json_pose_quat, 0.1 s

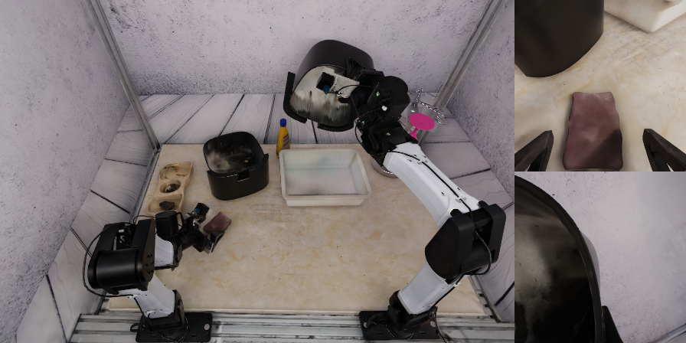R 502 -179 510, 95 15 26, -20 -30 93, 3. L 303 231 44, 65 -57 -50, -65 -76 2, 84. Camera -176 53 880, 65 2 -76, 0 -100 -3
{"right": {"position": [0.502, -0.179, 0.510], "rotation": [0.429, 0.456, 0.405, 0.667], "gripper": 0.003}, "left": {"position": [0.303, 0.231, 0.044], "rotation": [0.181, 0.814, -0.296, 0.466], "gripper": 0.084}}

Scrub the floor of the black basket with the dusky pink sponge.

{"right": {"position": [0.471, -0.178, 0.532], "rotation": [0.527, 0.354, 0.365, 0.681], "gripper": 0.000}, "left": {"position": [0.307, 0.233, 0.048], "rotation": [0.177, 0.808, -0.298, 0.477], "gripper": 0.085}}
